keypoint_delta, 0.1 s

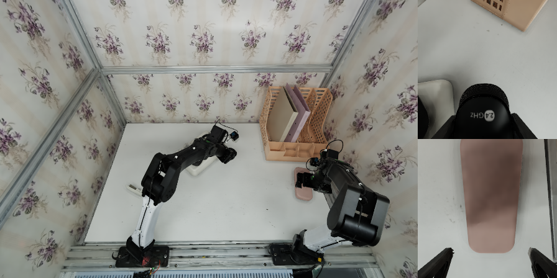R 461 825 396, 3 99 16, 97 1 -24, 89. L 102 798 571, 54 76 37, 58 -2 -82, 58. Camera 895, 0 77 64, 100 0 0

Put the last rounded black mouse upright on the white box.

R500500500496500501504500499 L477472514488495540496492504
